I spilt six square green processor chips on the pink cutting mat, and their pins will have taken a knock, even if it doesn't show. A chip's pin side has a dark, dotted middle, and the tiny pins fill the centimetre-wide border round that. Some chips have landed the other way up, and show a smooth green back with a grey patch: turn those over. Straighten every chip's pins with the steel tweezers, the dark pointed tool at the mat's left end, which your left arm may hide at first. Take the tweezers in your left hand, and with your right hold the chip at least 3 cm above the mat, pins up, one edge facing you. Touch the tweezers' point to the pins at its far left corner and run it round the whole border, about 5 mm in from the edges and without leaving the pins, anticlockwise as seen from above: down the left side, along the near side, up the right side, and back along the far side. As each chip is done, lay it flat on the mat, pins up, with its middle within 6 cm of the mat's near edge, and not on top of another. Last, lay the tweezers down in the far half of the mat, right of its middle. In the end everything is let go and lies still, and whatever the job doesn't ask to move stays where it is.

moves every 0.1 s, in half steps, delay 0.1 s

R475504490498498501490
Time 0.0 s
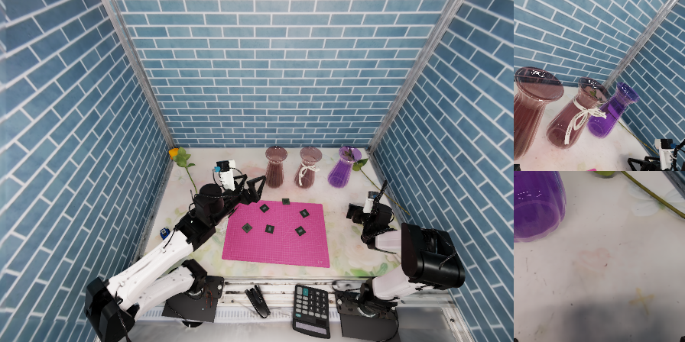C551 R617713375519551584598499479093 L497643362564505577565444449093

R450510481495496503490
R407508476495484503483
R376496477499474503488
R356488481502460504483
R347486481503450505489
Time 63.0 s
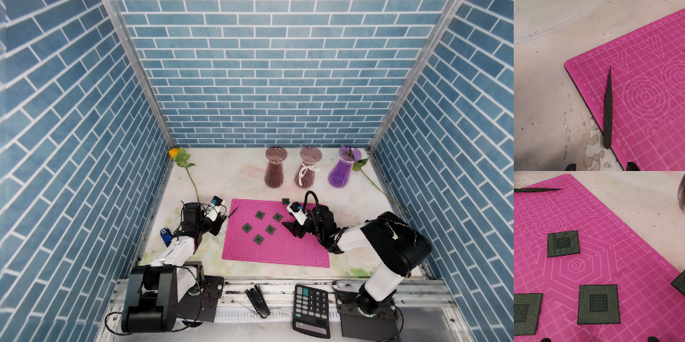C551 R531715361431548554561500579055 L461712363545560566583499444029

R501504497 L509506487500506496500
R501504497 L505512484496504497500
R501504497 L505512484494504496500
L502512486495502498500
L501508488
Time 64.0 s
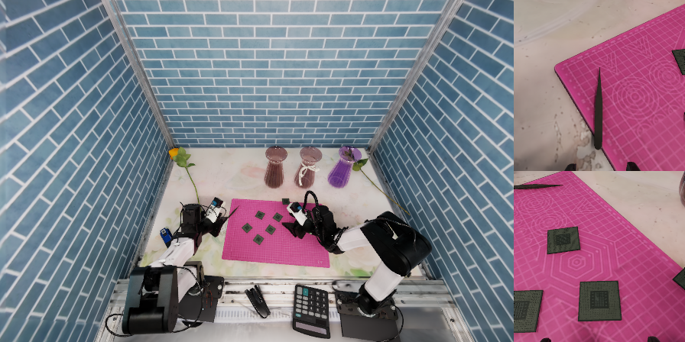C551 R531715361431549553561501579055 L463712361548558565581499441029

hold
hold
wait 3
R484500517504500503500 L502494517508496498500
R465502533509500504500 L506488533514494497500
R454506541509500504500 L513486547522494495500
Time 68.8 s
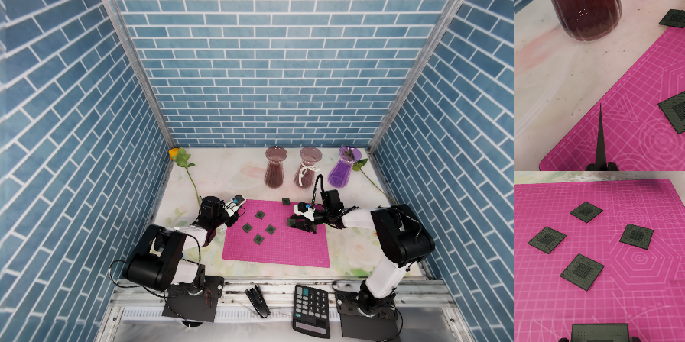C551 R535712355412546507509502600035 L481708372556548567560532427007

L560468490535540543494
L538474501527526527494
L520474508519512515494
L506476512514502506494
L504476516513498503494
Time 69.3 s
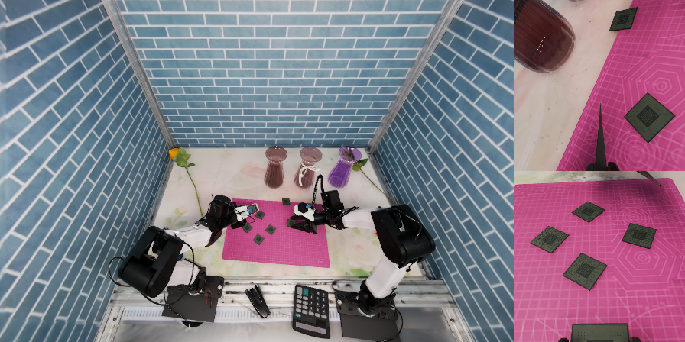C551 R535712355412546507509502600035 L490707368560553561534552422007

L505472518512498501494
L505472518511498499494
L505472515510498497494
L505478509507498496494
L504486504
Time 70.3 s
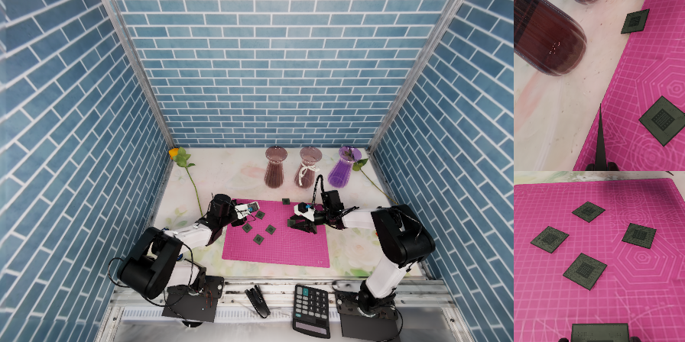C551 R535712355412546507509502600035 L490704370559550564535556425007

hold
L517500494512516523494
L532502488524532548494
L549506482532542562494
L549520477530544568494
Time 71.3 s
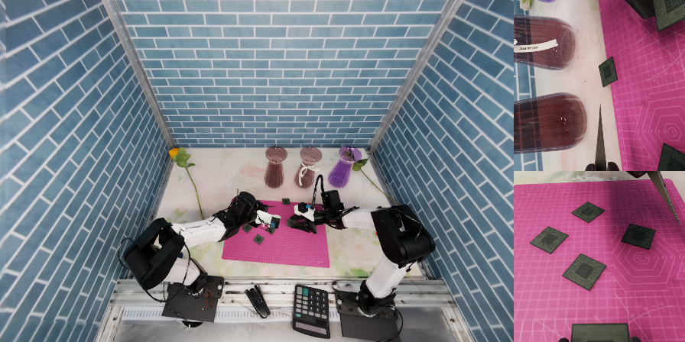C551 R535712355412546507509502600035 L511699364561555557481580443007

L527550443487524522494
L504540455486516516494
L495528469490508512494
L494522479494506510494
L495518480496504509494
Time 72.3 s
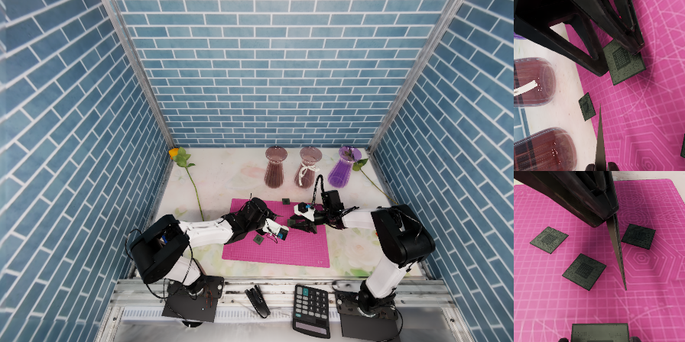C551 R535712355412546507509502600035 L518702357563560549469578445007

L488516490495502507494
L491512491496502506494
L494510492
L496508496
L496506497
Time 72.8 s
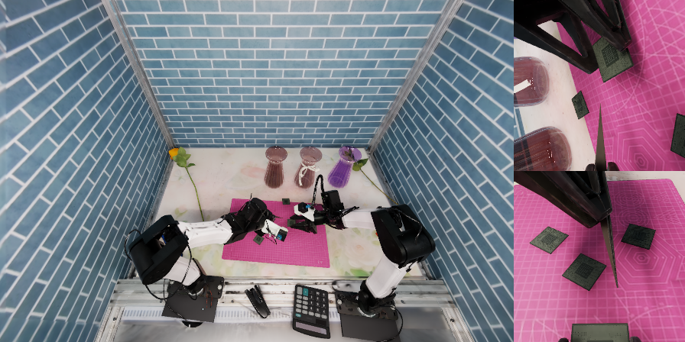C551 R535712355412546507509502600035 L517704356561563548466576444007

L499504498
L499504498
hold
hold
hold
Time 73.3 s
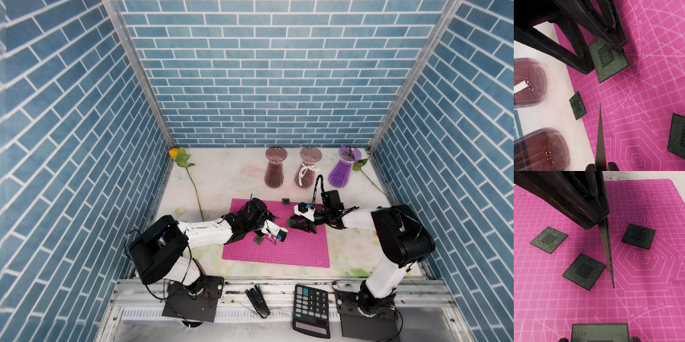C551 R535712355412546507509502600035 L517704355562563547466575444007

R486500489502496499490 L502504495
R469500480502490499490 L504506489499502503494
R464500473502488499490 L503510485
R465500471500486500490 L504512482498504505494
R476500479500490500490 L499514485498502505494
R484500486500494500490 L497514490496500506494
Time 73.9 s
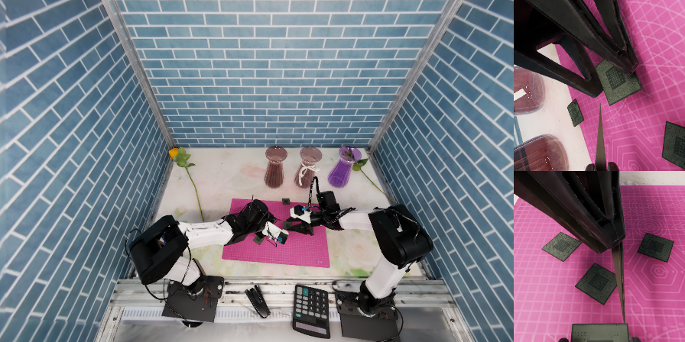C551 R531712351411546502503501600035 L518704353563564545463575445007

R488500490 L492514493496498506494
R492500493 L490516494496498506494
R500498500 L488516495496498509494
R505496506501502502490 L487520493496498509494
R505496506 L488516495496498509494
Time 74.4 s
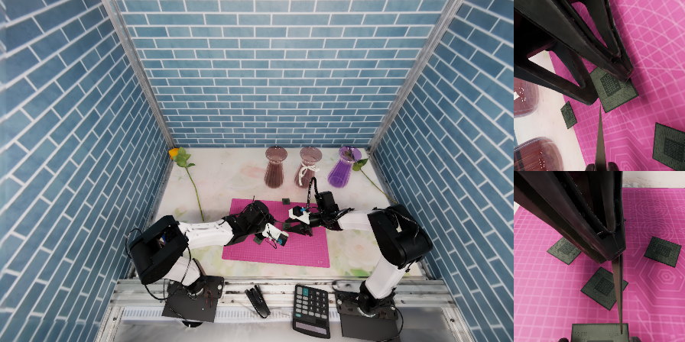C551 R530712351411546501502501600035 L517706352561566544462573444007

R502496504 L493512495498498505494
R503494505 L495512491498500505494
R505494506501502502490 L498512487
R509494509499504503490 L502510486498502505494
R509494509 L502510486
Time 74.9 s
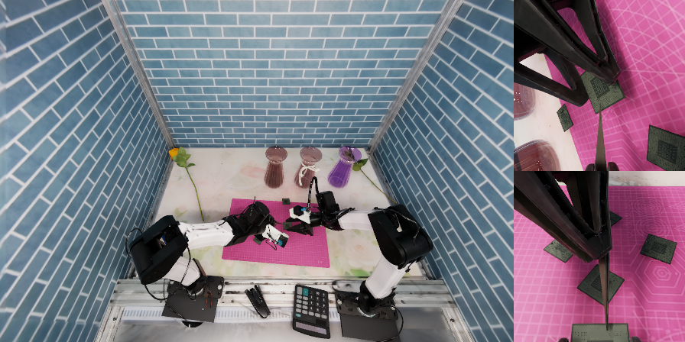C551 R531712352412546503504501600035 L518706350562566542460573444007

R509494509501504502490 L500510487498502505494
R509494509 L500510487498502505494
R498494501 L500510491
R489494492499496503490 L496508493
R481494485499492503490 L498508492499500503494
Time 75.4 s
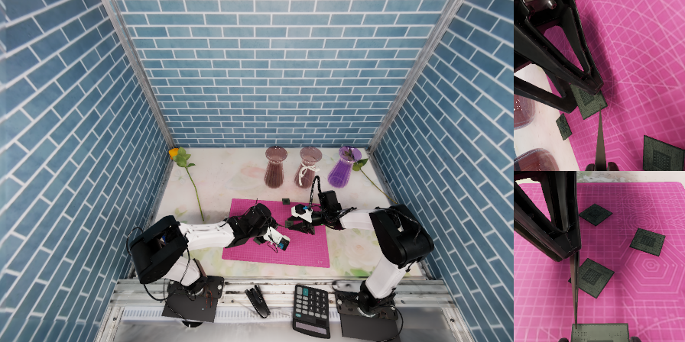C551 R533712353412547505506501600035 L519706348563567540458573445007

R480494483499492503490 L500508491499502503494
R477494480499490503490 L503508487
R476494479499490503490 L503508485499504503494
R477492480499490503490 L505508484
R476494479499490503490 L503508485499504503494
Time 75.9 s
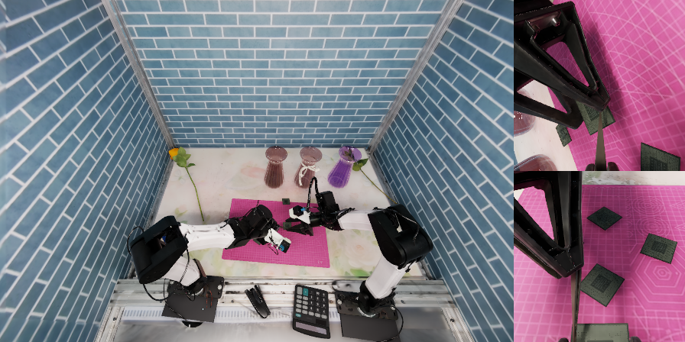C551 R530712351412547502503501600035 L521706346564567539457573446007

R481494485499492503490 L496508497499500503494
R487494488499494503490 L489506510499494503494
R488492490499494503490 L485508514499492503494
R487494487499494503490 L486506516499492503494
R483494484499492503490 L481508521499490503494
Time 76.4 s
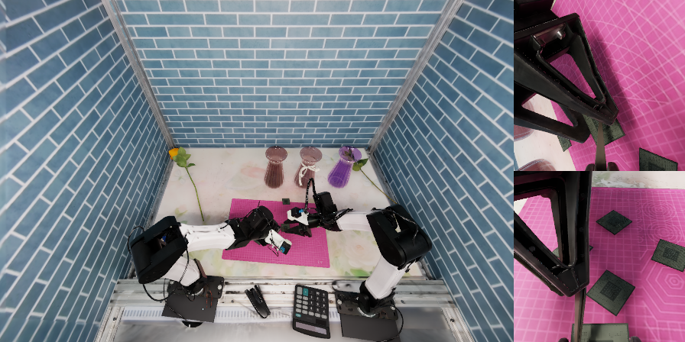C551 R528712349412547499500501600035 L521706346564567538457573447007

R482494482499492503490 L480508522499490503494
R483492484499492503490 L481508521499490503494
R483494484499492503490 L480508519499490503494
R492494493499496503490 L483508515497492504494
R501492502499500503490 L486510512497494504494
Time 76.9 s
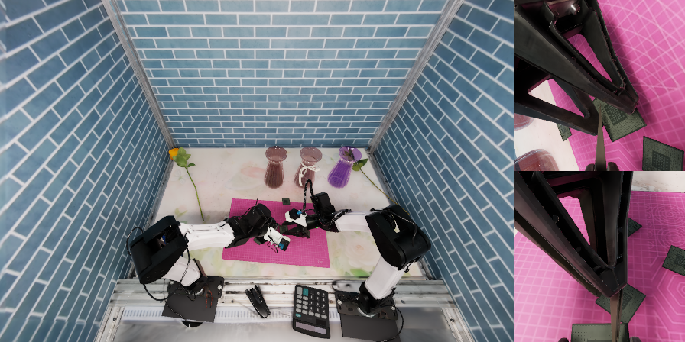C551 R526712347412547497497501600035 L519706349562567541459573445007

R507492510499502503490 L486510512497494504494
R510492511499504503490 L484510513497492504494
R512492514 L480510514497492504494
R512492514499506503490 L481510516497492504494
R512492514 L481510516497492504494
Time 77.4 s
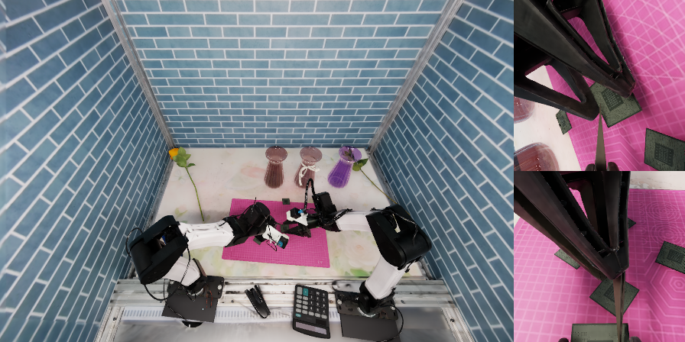C551 R528712349412547500500501600035 L518706351561567542460572444007

R513492513499504503490 L481510516497492504494
R510492511 L486508512499494503494
R505492506499502503490 L489506510499494503494
R515494512499506503490 L497490520506494495495
R528498524498510501490 L504472534512492487494
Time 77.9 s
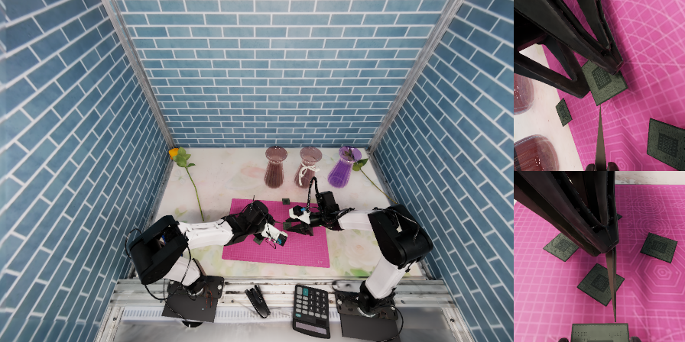C551 R531712352412547503504501600035 L516706352560567544461572443007

R525498519498510501490 L506478524508494489494
R512498505 L508488507504498494494
R498498496 L506494499
R496498493 L504496500
R496496493 L504496503
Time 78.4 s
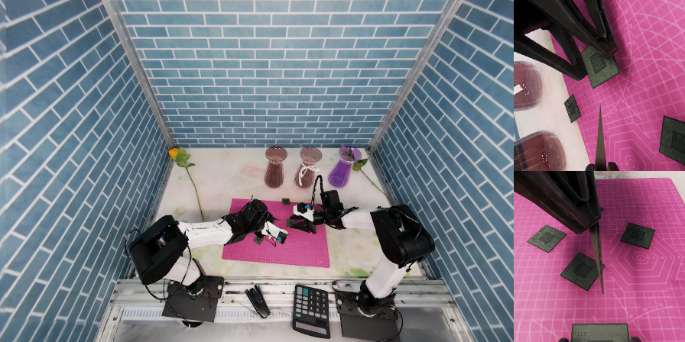C551 R535712355412547508509501600035 L517705354561564546464575444007

R496498493 L504496503
R496496493 L504496503
R496496496 L502496504
R496494497 L502496504
R497496499 L504496503
L502496504
L502496504
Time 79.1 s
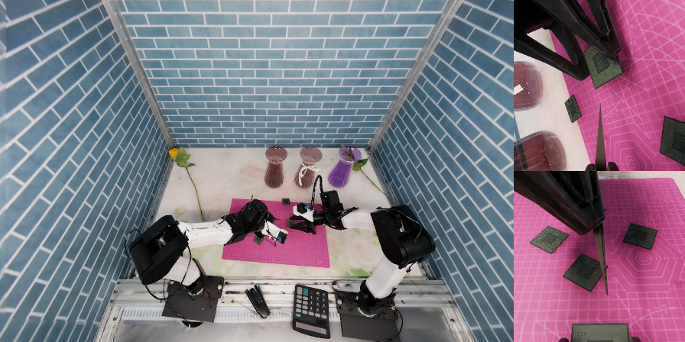C551 R535712354412547507509501600035 L517705354562564546464575444007

hold
hold
hold
L480480522504484496494
L461460542511468490494
L448414544518460478494
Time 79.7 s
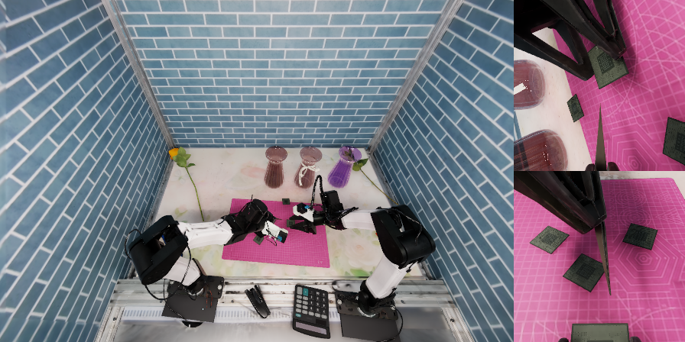C551 R535712354412547507509501600035 L517703355561563548467576444007

L440380542524458468494
R474494502504504503490 L437356530528462459495
R448488504509512504490 L435352522527464457494
R413500484505514506490 L441372512523472461494
R394510473503518505490 L451386505520478465494
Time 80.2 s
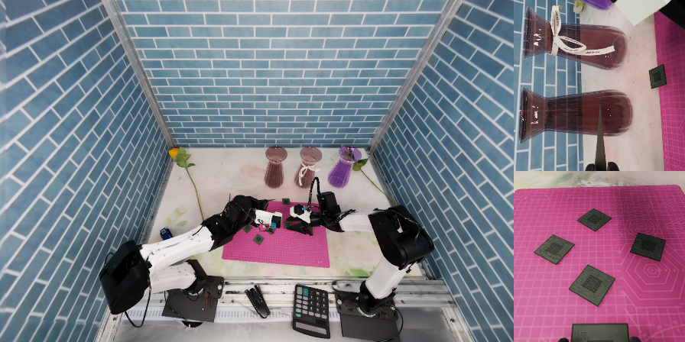C551 R527712351411545506508501600035 L507673360561532572503590457007

R384512467503520505490 L459420503514484475494
R382516466503522505490 L464440505511484481494
R384510474505522506490 L475468508506488490494
R383500485506520508490 L484486508502492495494
R396498494508520507490 L488494508501494497494
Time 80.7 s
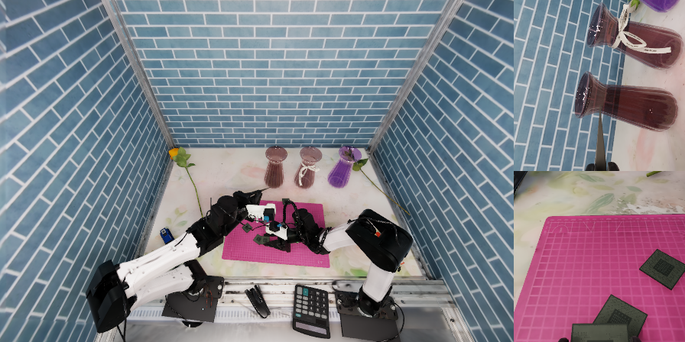C551 R502716334411545504506503600035 L502662360560519578517592464007

R403498500508518507490 L490496507
R421500504508516507490 L492496506
R432504503507514505490 L492496506
R449508510507512505490 L494496505
R459508512507510505490 L496496504
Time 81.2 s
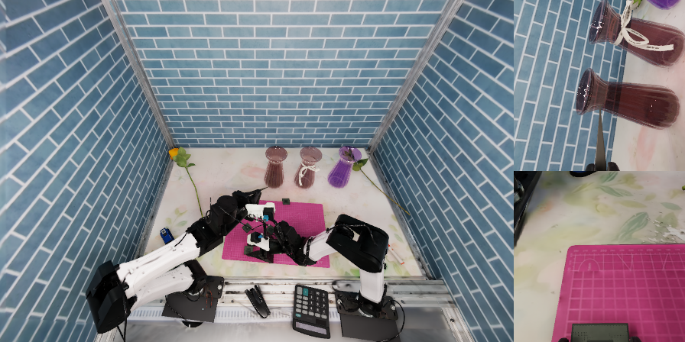C551 R489718327410544505507502600035 L501662360558519579518592464007

R474510520506510504490 L498496501
R484510522505510502490
R488506524505508502490
R489506523505508502490
R489508523505508502490
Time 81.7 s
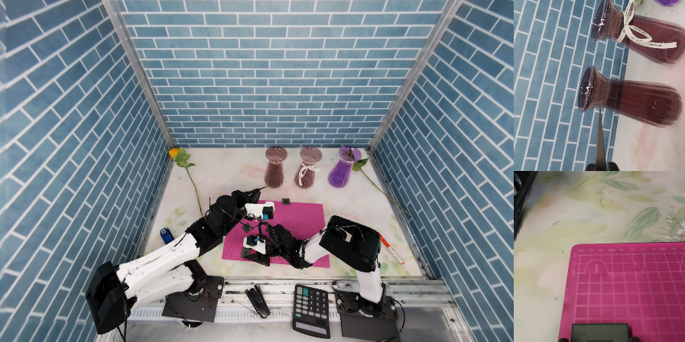C551 R486721326411546505507503600035 L500662361558519580519592465007

R490510521505508502490
R499510521504506500517
R505508520504506498517
R495496521505506502516
R484486522508506507500
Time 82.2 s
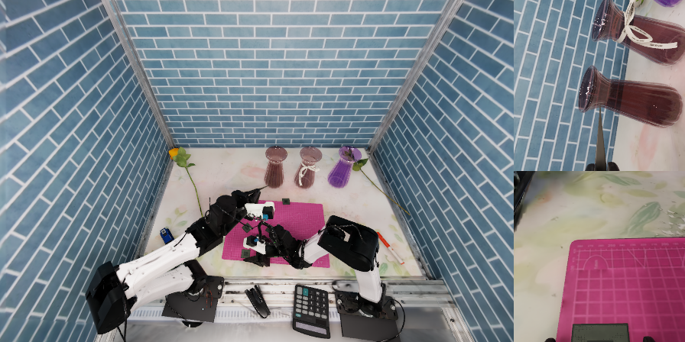C551 R486723326411546505507503600050 L500661361558519580519592465007

R482466522510508511500
R482448531511510512500
R522450538507524505500
R561452545503538496500
R589460542499558494500
R598474542498572492500
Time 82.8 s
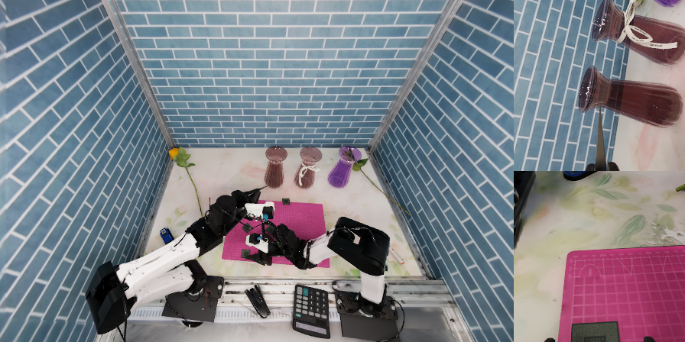C551 R492715328412545515518502598051 L500661361558519580519592465007

R596490539498578492505
R595498537500578491505
R580502538502564495500
R567502544504552498500
R537504546504536500500
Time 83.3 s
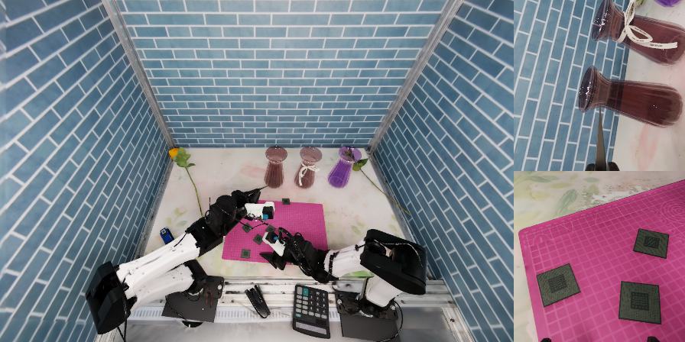C551 R508715329425550543551502586055 L500661361558519580519592465007

R509502540505522502500
R496496536506514504500
R490498534506512504500
R488488533509510504500
R488480533510510506500
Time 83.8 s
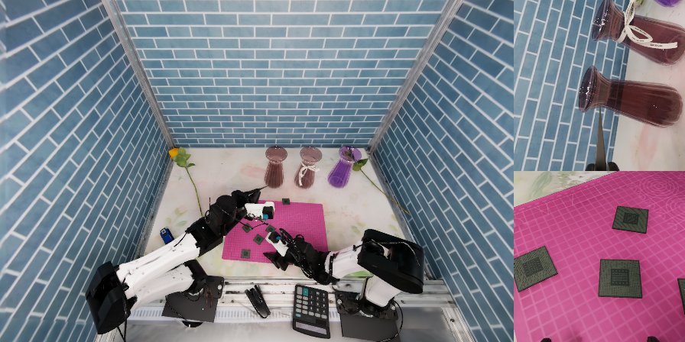C551 R510718330428553545554502584055 L500661361558519580519592465007

R489478532511510508500
R491478531510510506500
R491480531510510506500
R493480530510510506500
R493484526507510505500
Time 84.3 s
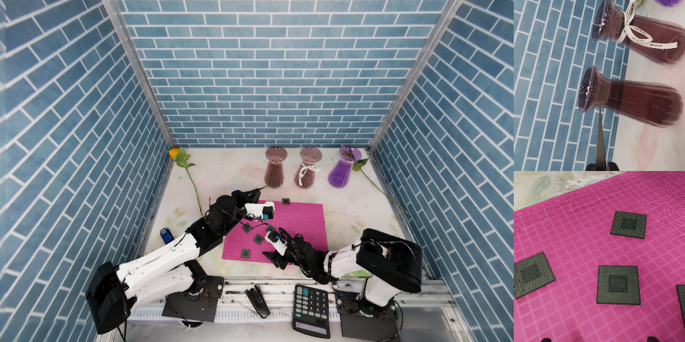C551 R509717332428552547555502583055 L500661361558519580519592465007

R497490517506506504500
R498494510
R500498504
hold
hold
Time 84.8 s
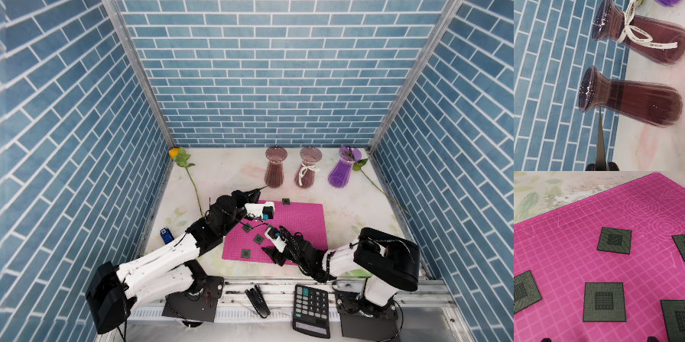C551 R508715335429548551558500581055 L500661361558519580519592465007

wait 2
R481502512501500502500
R462502526504500507500
R453508535504500507500
R454508537504500507500
R468510525503498505500
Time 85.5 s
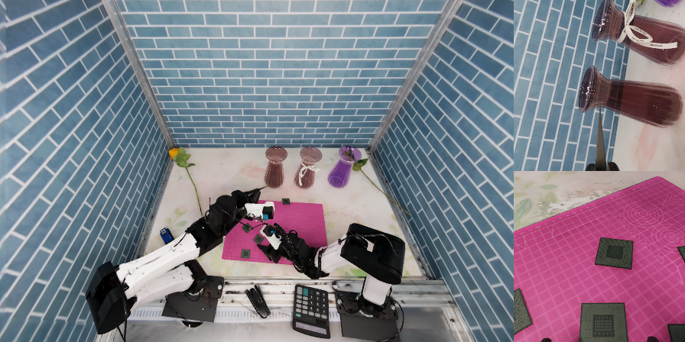C551 R503718339429547552559501581055 L500661361558519580519592465007

R477514516
R491516505500498500500
R496516497
R498508496499496498500
R498508496
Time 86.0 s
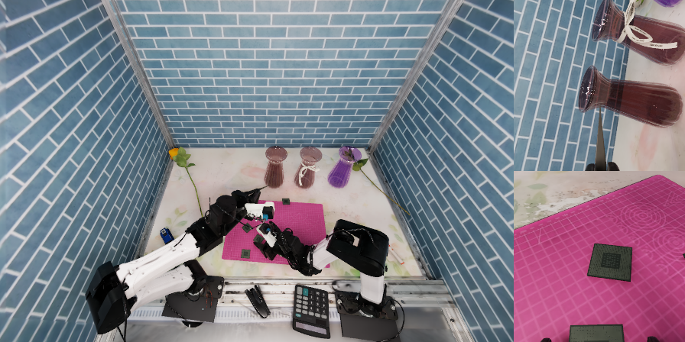C551 R501721342429547553560500580055 L500661361558519580519592465007

R499512494498496496500
R499514494
R499514494
R501516493496498497500
R501514493
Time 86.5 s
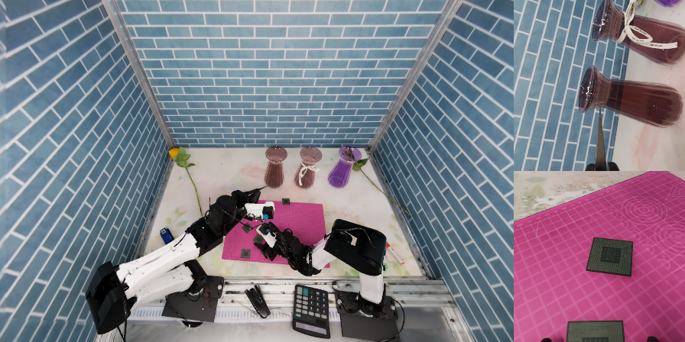C551 R501723342430548553560500580055 L500661361558519580519592465007

R503518492496498496500
R503520492495498494500
R504524491495498494500
R506524490495498494485
R508524489494500492485
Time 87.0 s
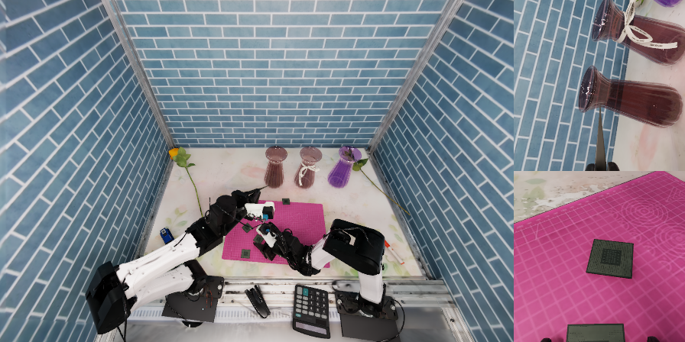C551 R500723342429547552559500581049 L500661361558519580519592465007

R509520491495500494485
R509516491495500494493
R502496490498496496462
R493476486501490502464
R524480463496470493466
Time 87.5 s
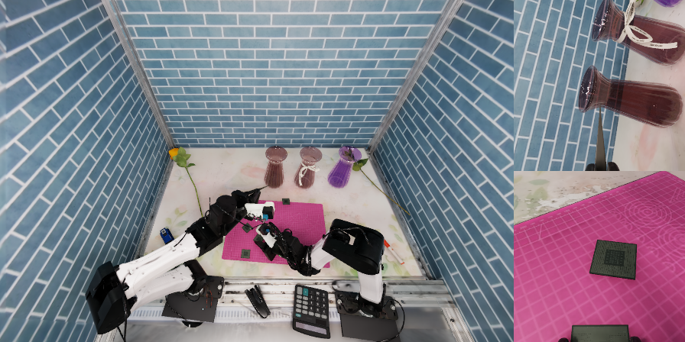C551 R500723342429547552559500581035 L500661361558519580519592465007

R557482440493454486466
R591486427492432488466
R604496418489416492490
R603498430490412498490 L517530494493504508494
R598488432493412504490 L536562486488510515494
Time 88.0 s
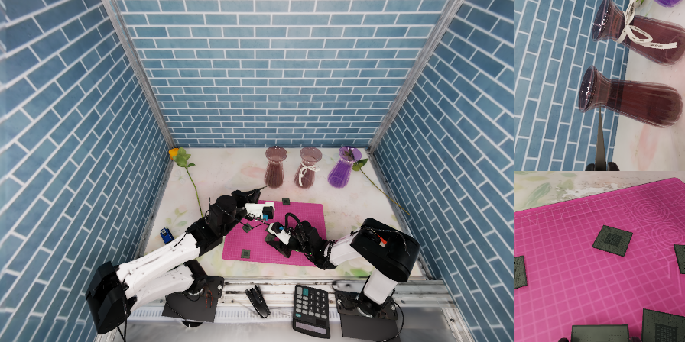C551 R514716340419549534538499592035 L500662361558519580519592465007

R587488438491430505490 L548604476480514528494
R581492443488446504490 L553632467475516535494
R561490456491468505490 L542654459473516540494
R548486467491482505490 L532666452472516546494
R527490464491488505490 L519660445475516544494
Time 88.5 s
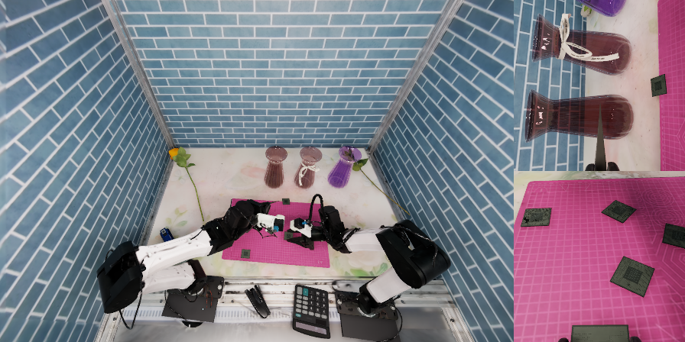C551 R532713341413547514514497599035 L512683354561541567495587451007

R512496462488488504490 L511648443477516543494
R502502459487488502490 L509614437484518535494
R501504462485490501490 L509584435489520528494
R500504464487490502490 L506564432489522522494
R499502467487492502490 L500558433483522520494
